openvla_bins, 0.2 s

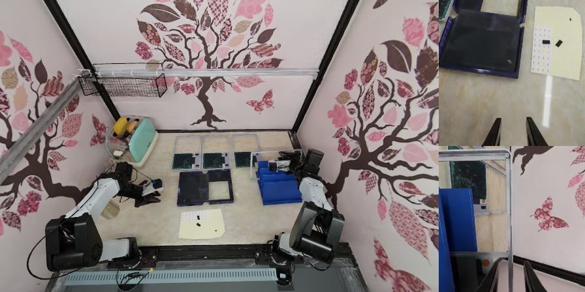R 300 48 871, -31 -37 87, -4 -92 -40, 27. L -283 237 821, 60 42 68, 20 75 -64, 26. Camera 892, -1 -64 -77

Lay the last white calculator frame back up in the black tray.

121 125 134 131 132 128 105 128 128 128 128 128 128 73
